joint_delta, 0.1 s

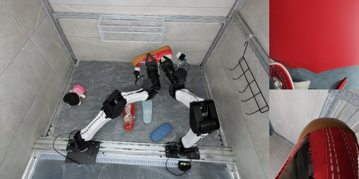R joints 13 95 55 59 -17 70, 469 -145 351, 82 49 30, 46 -23 -86, 0. L joints -53 147 118 77 -59 -62, 475 -81 324, 89 24 39, -43 17 89, 86. Camera -174 -27 938, 56 3 -83, 6 -100 0

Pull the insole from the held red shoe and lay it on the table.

R495475472482481520500 L509498500498489494459
